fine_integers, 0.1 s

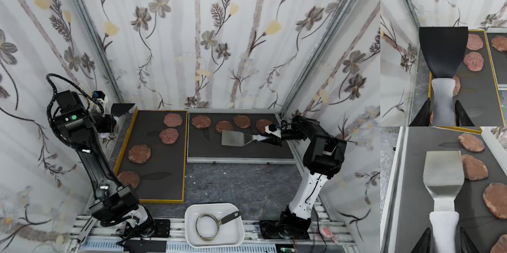R 434 -305 112, 24 78 -57, 97 -16 20, 34. L 312 441 375, 70 -2 -71, -1 -100 1, 31. Camera -133 106 867, 65 1 -76, 1 -100 -1
43357,-30513,11247,-17814,-16763,-11070,3395,31175,44050,37488,28957,-142,11807,3051

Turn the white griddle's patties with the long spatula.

41223,-29083,10568,-17488,-14608,-10068,0,31174,44044,37498,28954,-153,11826,0
